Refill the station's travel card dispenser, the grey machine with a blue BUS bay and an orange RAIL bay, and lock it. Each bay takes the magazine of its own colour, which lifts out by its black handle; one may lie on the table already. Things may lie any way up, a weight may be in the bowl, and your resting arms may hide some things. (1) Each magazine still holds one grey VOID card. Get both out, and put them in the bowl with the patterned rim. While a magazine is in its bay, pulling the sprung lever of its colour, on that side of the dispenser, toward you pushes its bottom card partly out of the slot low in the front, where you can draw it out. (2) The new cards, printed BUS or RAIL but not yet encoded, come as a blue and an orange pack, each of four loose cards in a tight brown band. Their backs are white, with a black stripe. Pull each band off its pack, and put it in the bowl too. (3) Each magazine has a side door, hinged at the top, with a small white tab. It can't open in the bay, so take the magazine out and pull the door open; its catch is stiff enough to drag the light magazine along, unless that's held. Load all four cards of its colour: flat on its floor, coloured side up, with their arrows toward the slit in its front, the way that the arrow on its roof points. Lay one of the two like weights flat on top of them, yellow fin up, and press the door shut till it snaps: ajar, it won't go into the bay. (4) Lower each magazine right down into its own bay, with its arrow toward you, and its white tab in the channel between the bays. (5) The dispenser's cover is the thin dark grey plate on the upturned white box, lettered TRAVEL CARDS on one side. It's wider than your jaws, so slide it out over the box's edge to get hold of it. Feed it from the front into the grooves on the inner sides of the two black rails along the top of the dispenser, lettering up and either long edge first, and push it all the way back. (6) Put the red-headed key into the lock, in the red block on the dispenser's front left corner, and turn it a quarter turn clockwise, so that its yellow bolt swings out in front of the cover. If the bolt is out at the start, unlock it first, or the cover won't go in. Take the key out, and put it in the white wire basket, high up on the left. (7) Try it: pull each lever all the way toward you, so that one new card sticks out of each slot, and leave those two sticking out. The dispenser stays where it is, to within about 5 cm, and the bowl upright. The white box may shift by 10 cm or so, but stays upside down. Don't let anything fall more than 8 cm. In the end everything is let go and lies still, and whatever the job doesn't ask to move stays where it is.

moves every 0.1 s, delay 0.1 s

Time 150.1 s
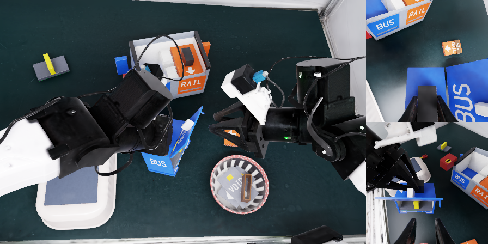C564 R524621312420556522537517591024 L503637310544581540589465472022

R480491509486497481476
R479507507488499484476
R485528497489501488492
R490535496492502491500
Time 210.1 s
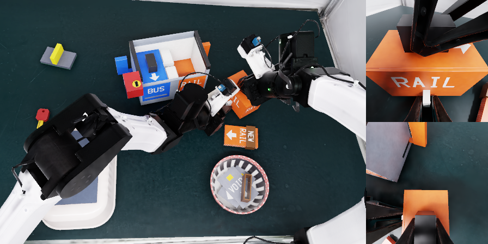C564 R555661354470582549585500553022 L547676348578540549553499415011

L500499500500500500495
L500499501501500500495
L500498501501500500495
L500499500501500500495
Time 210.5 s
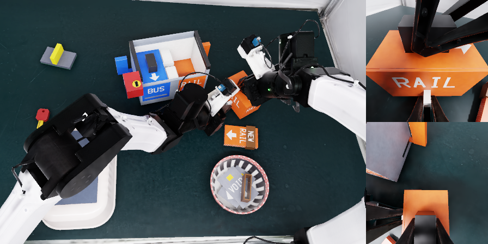C564 R555661354470582549585500553022 L547676348578540549553499415008

L500499501501500500507
hold
hold
hold
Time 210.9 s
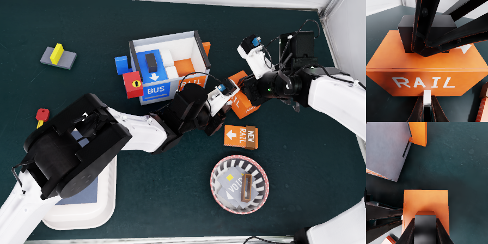C564 R555661354470582549585500553022 L547676348578540549553499415008

R504501503 L494497498
R508502505 L488495495
R512503508 L482494492
R517503511 L479492489
R523501515503502498490 L479489488
R530503518504504495490 L478490487
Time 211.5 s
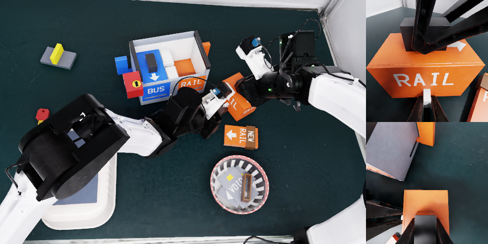C564 R553661353463581545583507555022 L543675345578538550554500416009

R532504519504504494490 L484493490
R533505519504504492490 L489498493
R535507520505504491490 L492503494498501503500
R537508519505504491490 L492506493497501504500
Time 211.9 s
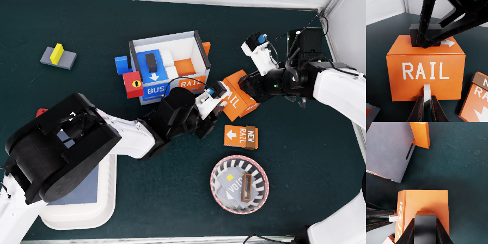C564 R556661356460580545583510556022 L541671344579534551554501416008

R535508518505504491490 L490501491496501504500
R533508517505505490490 L488496490496501505500
R531509515505505489490 L487492489495501506500
R531509515505505488490 L487488490495501506500
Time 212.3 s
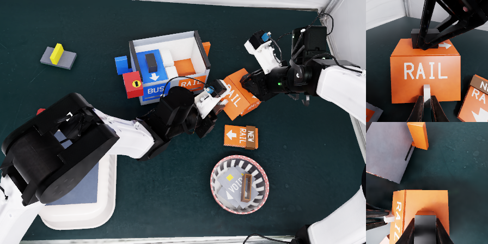C564 R556661356458579544582512557022 L540669344579534551554501416008

R525508512505505488490 L489485491496501505500
R518508509505505488490 L490481492497501504500
R513508506505506488490 L492479493497501503500
R509507503505506488490 L493476494498501502500
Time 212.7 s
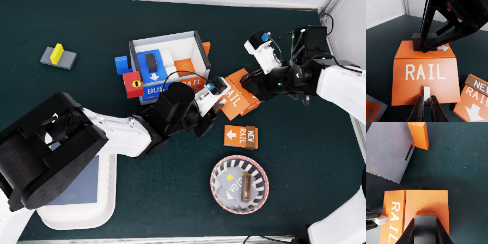C564 R556661356459580544582510557022 L539666343578538550554500416008

R510507503505506490490 L494478495
R507506501504505492490 L496480495
R505505499503505493490 L498481496
R502505498503504494490 L498481496
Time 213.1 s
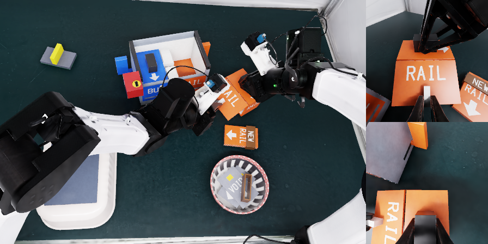C564 R555661356463581547583505556022 L538665343577541550554500416008

R503505498502504495490 L498481496
R502504496501504496490 L498481496
R501504495501503496490 L500481497
R500504494501503496490 L502483499501501497500
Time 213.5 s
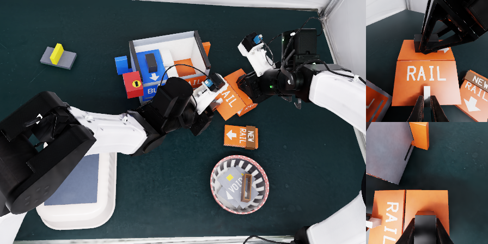C564 R554661356465581548583504555022 L536664342576542550555500416008

R499504493501503496490 L504486499502502497500
R501504494501503496490 L504488500502502497500
R501505494501502497490 L504489500501501496500
R501505495 L504490500501501497500
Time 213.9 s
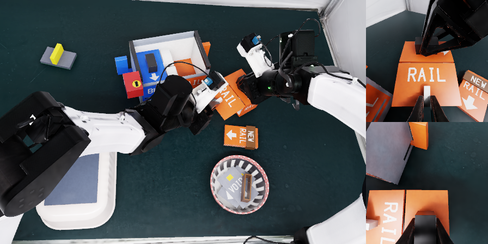C564 R554661355467581549584501554022 L536663342576542549554500416008

R501505495 L504491500501501497500
R500504495 L504492500501501497500
R500505495 L504493500501501497500
R500504496 L504493501
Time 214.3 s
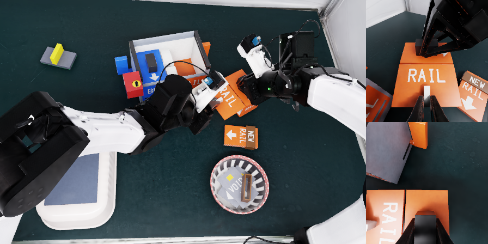C564 R554662355469581550585500553022 L536662342577542548553500416008

R499503497 L503493502
R499502497 L503494502
R498502497 L502495502
R498503497 L502496501
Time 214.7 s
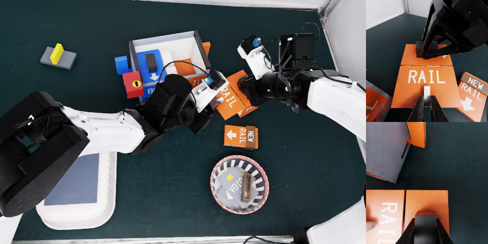C564 R555662355470581551585499552022 L536661342577541548553500415008

R498503497 L502497501
R499503497 L501498501
R499503497 L501499501
R499503497
R498503497
R499503497
R499500497 L501499501500499500514
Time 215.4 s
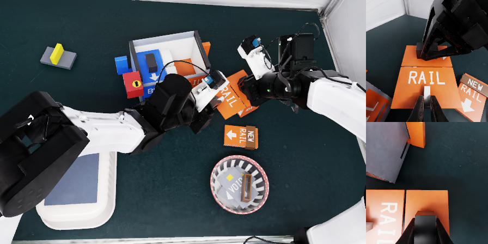C564 R555662355470581551585498552022 L536661342578540549553500415008

R498497497 L501499501500499500512
R498497497 L491504495500499502508
R499497497 L476522490497498507500
R499497497 L467541487494498510500
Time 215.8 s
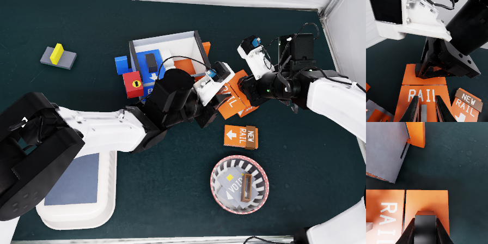C564 R555661355471581551585498552022 L539650342582529550552500414020

R499497497 L465551487493498511500
R499497497 L473559491494498511500
R499497497 L478562497495497510500
R499497497 L482560501495497509500
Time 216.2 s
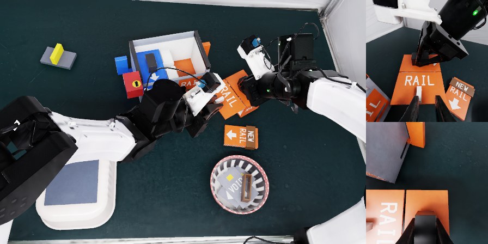C564 R555662355471581551585498552022 L535653337583529548551500414020

R499497498 L482568502494497511500
R499497499 L481571500492497513500
R499496501 L480567499491497514500
R499496502 L481559498491497514500
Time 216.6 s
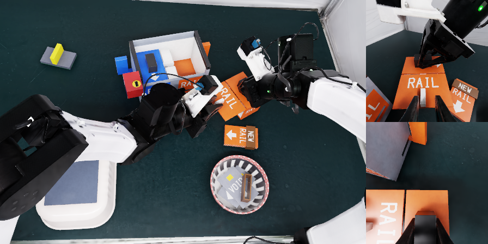C564 R555662354470582549585500552022 L535656338583526549550500414020

R499496503 L488557501492497513500
R500496503 L495557504491497514500
R500496503 L500557507491497514500
R500496504 L502556508491497514500
